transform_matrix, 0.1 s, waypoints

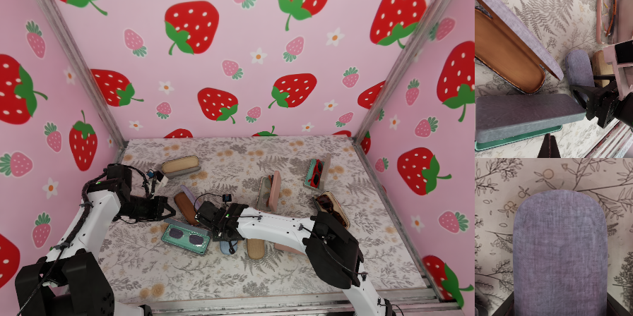R 286 78 24, 37 1 -93, 2 -100 -1, 62. L 302 255 143, 22 -62 -76, -23 -79 57, 0. Camera -43 74 805, 65 -4 -76, -4 -100 2
right matrix: 0.931 0.023 0.365 0.286 0.019 -1.000 0.015 0.078 0.366 -0.007 -0.931 0.024; gripper: 0.062
left matrix: 0.947 -0.232 0.221 0.302 -0.049 -0.785 -0.617 0.255 0.317 0.574 -0.755 0.143; gripper: 0.000

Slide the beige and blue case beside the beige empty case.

right matrix: 0.943 0.026 0.332 0.271 0.027 -1.000 0.003 0.073 0.332 0.006 -0.943 0.016; gripper: 0.082
left matrix: 0.947 -0.230 0.223 0.302 -0.047 -0.787 -0.615 0.254 0.317 0.572 -0.756 0.143
